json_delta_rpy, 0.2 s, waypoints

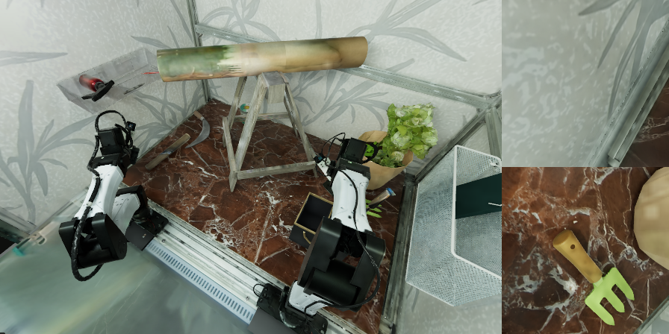R 394 -293 166, 53 -12 -84, 74 -42 52, 38. L 144 497 150, 42 73 -53, 50 -68 -54, 22. Camera -117 -236 782, 54 32 -78, 51 -86 0

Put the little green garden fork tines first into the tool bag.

{"right": {"position": {"x": 10.9, "y": -2.5, "z": -21.9}, "rotation": {"roll": -7.8, "pitch": 15.3, "yaw": 14.4}, "grip": 0.42}, "left": {"position": {"x": 0.0, "y": -0.1, "z": -0.2}, "rotation": {"roll": 0.0, "pitch": 0.0, "yaw": -0.1}}}
